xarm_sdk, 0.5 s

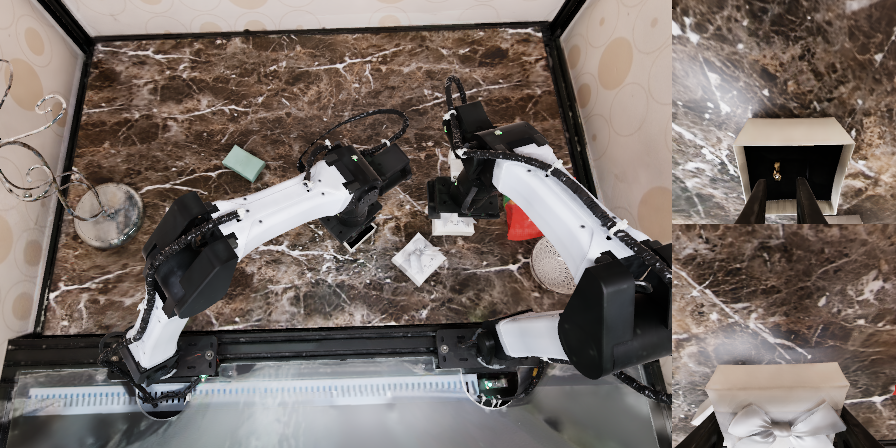R 245 -246 92, -1 0 -100, -5 -100 0, 75. L 237 -52 48, 0 -1 -100, 65 -76 0, 21. Camera 4 -27 811, 30 0 -95, -3 -100 -1
right.set_servo_cartesian([245.5, -245.7, 92.4, 179.9, 0.8, -2.7])
right.set_gripper_position(668)
left.set_servo_cartesian([236.6, -52.3, 47.6, 179.7, 0.6, 40.3])
left.set_gripper_position(186)

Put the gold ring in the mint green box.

right.set_servo_cartesian([245.3, -245.7, 92.3, 179.9, 0.9, -2.6])
right.set_gripper_position(643)
left.set_servo_cartesian([238.0, -49.1, 35.0, 180.5, 0.2, 40.3])
left.set_gripper_position(141)
